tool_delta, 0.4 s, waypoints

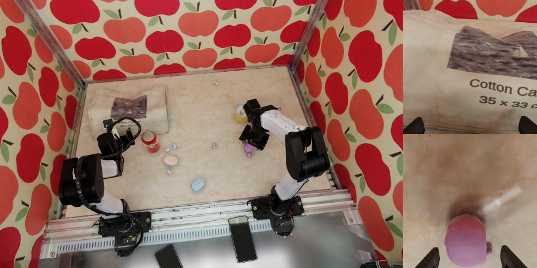R 205 937 452, -2 100 0, 87 2 -50, 60. L -390 916 508, -17 43 89, 98 -2 20, 92. Camera 977, -2 88 48, 100 2 0

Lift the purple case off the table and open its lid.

R502498508498500497499 L500500500
